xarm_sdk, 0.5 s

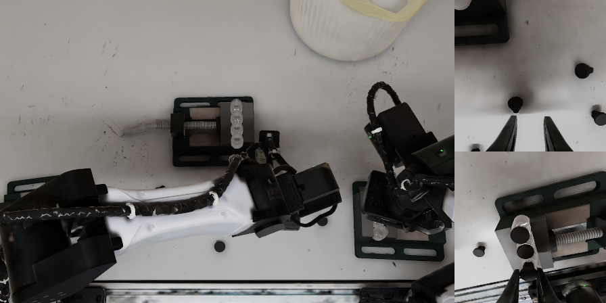R 141 -239 80, 0 1 -100, -29 -96 0, 17. L 163 -57 43, 25 -9 -96, -7 -99 7, 27. Camera -34 3 878, 33 1 -94, 0 -100 -1
right.set_servo_cartesian([141.0, -238.7, 79.9, -179.8, 0.3, -16.7])
right.set_gripper_position(153)
left.set_servo_cartesian([162.9, -57.3, 42.9, 175.6, -14.6, -3.1])
left.set_gripper_position(246)

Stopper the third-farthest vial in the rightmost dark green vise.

right.set_servo_cartesian([139.6, -239.3, 80.2, -180.0, 0.6, -16.7])
right.set_gripper_position(0)
left.set_servo_cartesian([158.8, -42.8, 31.8, 180.0, -14.1, -3.4])
left.set_gripper_position(254)
